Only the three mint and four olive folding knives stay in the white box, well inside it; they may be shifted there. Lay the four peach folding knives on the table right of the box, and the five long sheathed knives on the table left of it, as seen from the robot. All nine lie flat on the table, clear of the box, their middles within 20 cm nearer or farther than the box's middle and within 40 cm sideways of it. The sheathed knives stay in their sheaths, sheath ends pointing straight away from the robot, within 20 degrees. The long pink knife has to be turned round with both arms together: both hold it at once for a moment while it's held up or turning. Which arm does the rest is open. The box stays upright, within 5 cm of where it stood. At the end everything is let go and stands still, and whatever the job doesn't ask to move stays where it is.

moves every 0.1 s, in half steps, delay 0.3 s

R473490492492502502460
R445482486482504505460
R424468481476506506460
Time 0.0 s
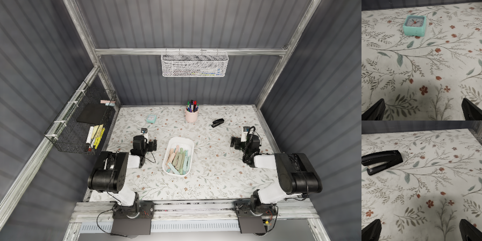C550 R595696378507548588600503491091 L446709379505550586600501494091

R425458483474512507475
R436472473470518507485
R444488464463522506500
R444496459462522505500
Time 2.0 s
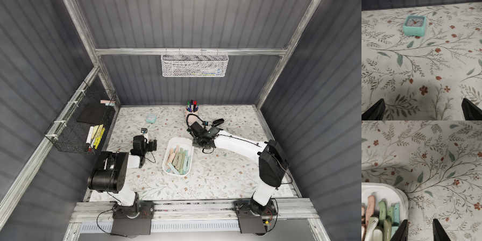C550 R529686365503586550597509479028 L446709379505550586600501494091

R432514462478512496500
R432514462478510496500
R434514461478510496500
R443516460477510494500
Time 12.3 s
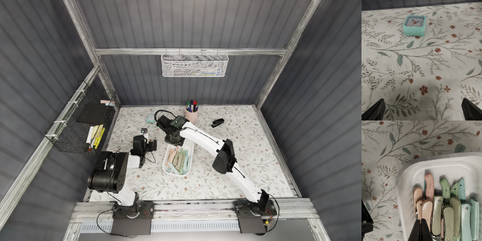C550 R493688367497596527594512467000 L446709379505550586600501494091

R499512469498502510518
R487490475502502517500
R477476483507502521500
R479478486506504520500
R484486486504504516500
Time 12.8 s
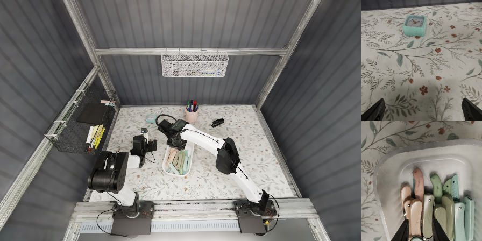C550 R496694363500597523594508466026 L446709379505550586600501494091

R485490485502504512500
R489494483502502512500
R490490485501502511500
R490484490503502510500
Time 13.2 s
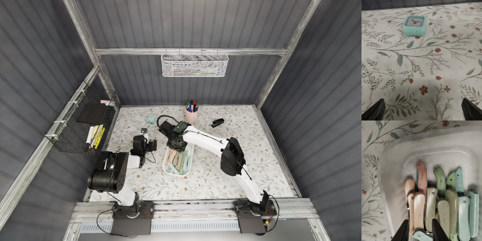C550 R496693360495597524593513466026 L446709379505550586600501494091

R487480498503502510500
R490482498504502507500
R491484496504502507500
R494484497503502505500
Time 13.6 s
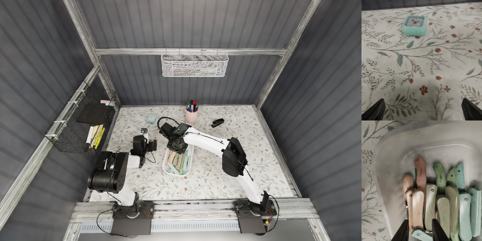C550 R495694359493597523593515465026 L446709379505550586600501494091

R495486496
R496490497
hold
hold
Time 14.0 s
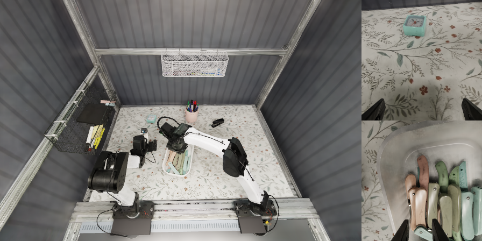C550 R495693358491597524592517465026 L446709379505550586600501494091

hold
hold
R503532505
R502556508499504498500
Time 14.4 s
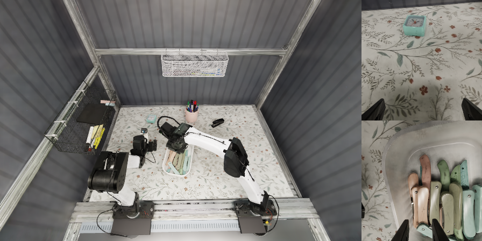C550 R494692358490596524592518465026 L446709379505550586600501494091

R501556511
R496552518
R491552521
R495552516
R496558514
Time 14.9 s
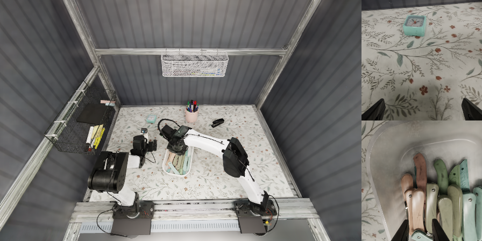C550 R495697358491597524592518464026 L446709379505550586600501494091

R499562514
R502568512496500493500
R506566511496500493500
R506562511496500493500
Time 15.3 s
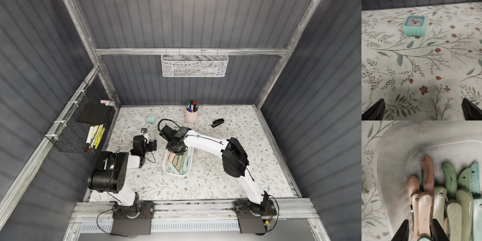C550 R493698359488596526591522464026 L446709379505550586600501494091

R503558514496502493500
R501558515496502493500
R503558514496500493500
R503546514497500495500
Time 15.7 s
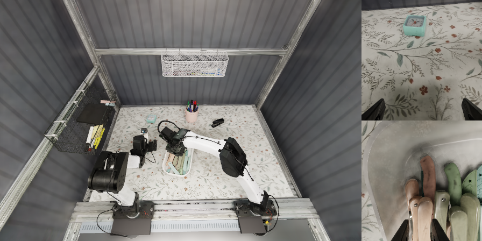C550 R492702359488596526591522464026 L446709379505550586600501494091

R503536514
R507534512497502495500
R508534511496502493500
R508534511496502493500
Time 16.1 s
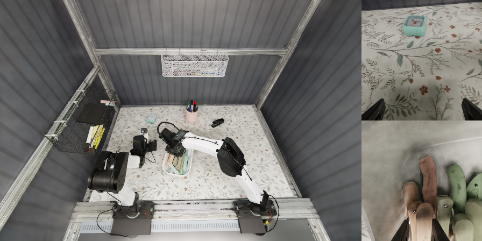C550 R491705360488596526591521464026 L446709379505550586600501494091

R508534511496500493500
R509530509497500495500
R506520506
R505520502
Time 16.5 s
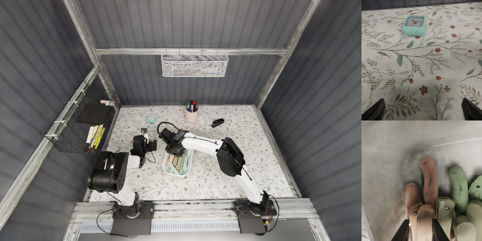C550 R491707360489596526591520464026 L446709379505550586600501494091

R504520500
R504520500
R504520500
R502502495
R502484490498496496500
R505486493
R511490494498498496500
R507496496
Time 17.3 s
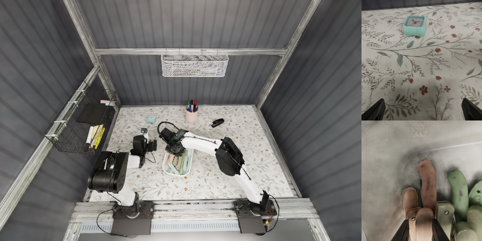C550 R492707361489596525591520463026 L446709379505550586600501494091

R504502500
R502506499
R499510498
R497512499
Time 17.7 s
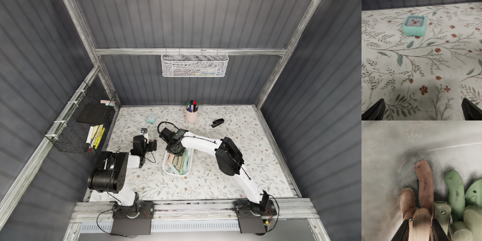C550 R493707361491597524591518463026 L446709379505550586600501494091

R497510499
R499510498
R500506496
R500502496
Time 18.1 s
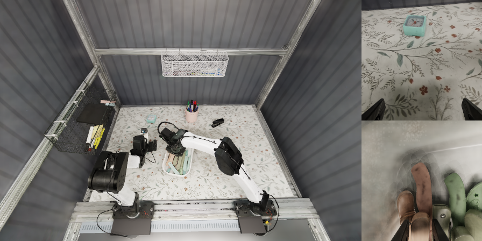C550 R493709362491597524591518463026 L446709379505550586600501494091

R501502493
R501502493
R501502493
R502500492
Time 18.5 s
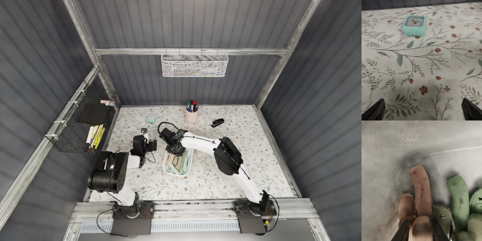C550 R492710362491597524591518463026 L446709379505550586600501494091

R502500492
R503500494
R503500494
R503500494
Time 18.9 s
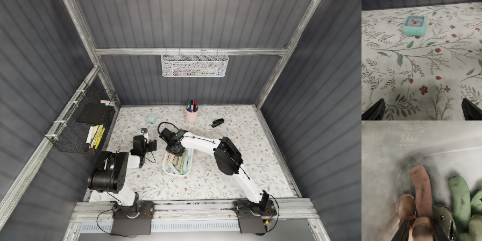C550 R492710362490596525591518464026 L446709379505550586600501494091

R502500492499500498474 L500500500500500500460
R502500492499500498474 L500500500500500500460
R503500494499500498480 L500500500500500500473
R504498495500500500480 L500500500500500500493
R505498497500500500480
R504498495
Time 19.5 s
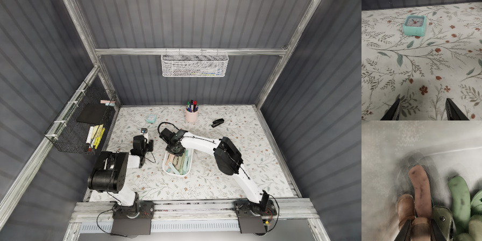C550 R492710362490596525591518464021 L446709379505550586600501494050

R504498495
R504498495
R509492509
R515484524
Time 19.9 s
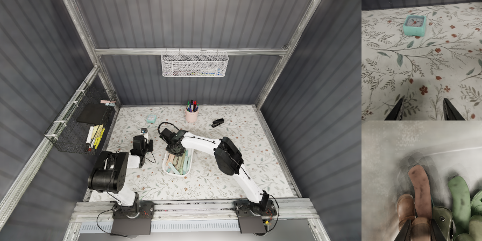C550 R492710362490596525591519464021 L446709379505550586600501494046

R513456525
R513424529
R505424522
R507416512
R512412501499498498490
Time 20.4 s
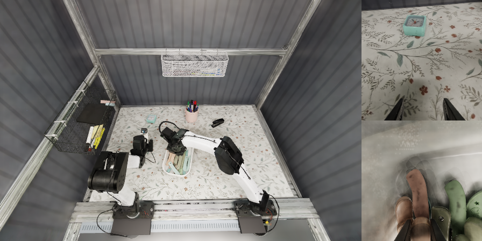C550 R494708364491597524592518464021 L446709379505550586600501494046

R512410501
R535418502500494500490
R565438499498492496490
R588444496499490494490
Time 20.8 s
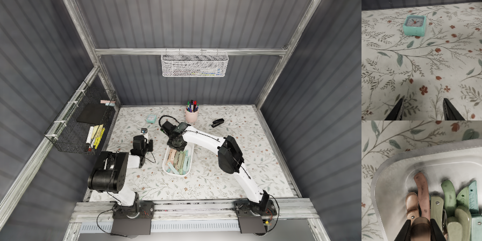C550 R495698366492597524592517464021 L446709379505550586600501494046

R590434499502488499490
R582432504507486505490
R577440504508484507490
R576452507510484506490 L507486496506508503500
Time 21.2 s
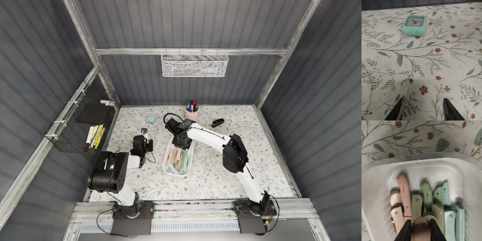C550 R505696365498598519594509466021 L446709379505550586600501494046

R573458509510484506490 L515474494514516509500
R573460509510484506490 L522460490520522512500
R542456511509488509490 L519458497521518509500
R542456511511488508490 L521448500526520511500
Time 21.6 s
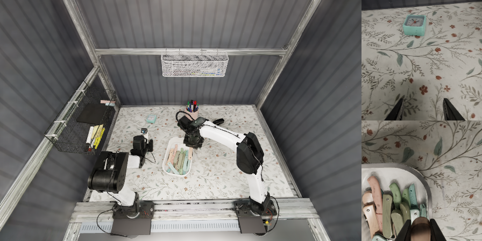C550 R521693364500598517596505472021 L446709379505550586600502493046

R549458510511486508490 L525446500527524513500
R570464504507486505490 L529442496528528514500
R582462509509486504490 L532436496531530515500
R579460512509486504490 L532434496534530516500
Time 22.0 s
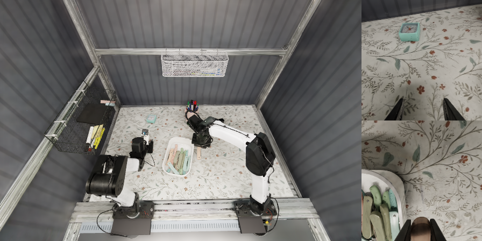C550 R531693364500599517597504477021 L447706377510545589599507486046

R576462507511484503490 L533438494534530516500
R545464508510486506490 L525452496524524512500
R547468507509484504490 L524450494524524512500
R552470508509484504490 L528448492527526513500
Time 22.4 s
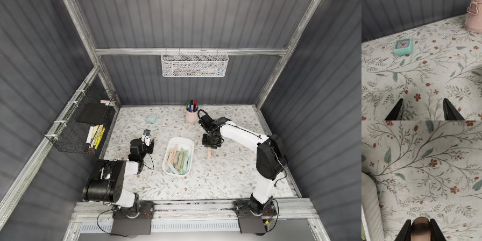C550 R546692363502599516598501481021 L451699377518535592596515475046

R573474504508484502490 L529446487531528515500
R576490507510484502490 L530446484531530515500
R566506510510482502490 L530446480534530516500
R553520510510480502490 L528446480534528516500
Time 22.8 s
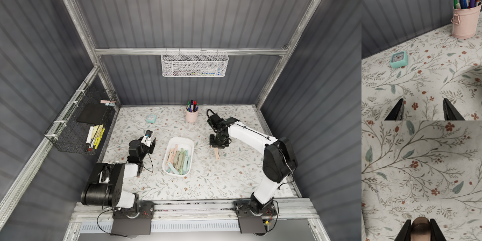C550 R556693362502599515599500487021 L455694376527527592591523466046

R531536515510484502490 L524450481534528516500
R511546521514486504490 L522454482534528516500
R498554526515488503490 L519456481534528516500
R494552528515492503490 L524458476537532519500
